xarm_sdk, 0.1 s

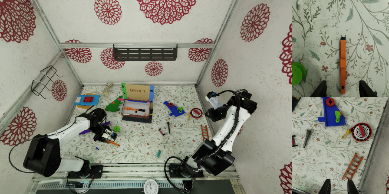R 245 -429 272, 47 16 -87, 34 -94 0, 21. L 182 188 70, -11 -32 -94, -94 34 -1, 44. Camera -130 -64 879, 64 0 -77, -1 -100 0
right.set_servo_cartesian([245.2, -428.8, 271.6, 179.8, -29.7, 19.8])
right.set_gripper_position(190)
left.set_servo_cartesian([181.9, 187.8, 69.9, -179.5, -19.6, -110.2])
left.set_gripper_position(400)

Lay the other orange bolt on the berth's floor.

right.set_servo_cartesian([245.2, -428.8, 271.6, 179.8, -29.7, 19.7])
right.set_gripper_position(197)
left.set_servo_cartesian([177.1, 179.2, 48.4, -180.1, -19.8, -110.2])
left.set_gripper_position(404)
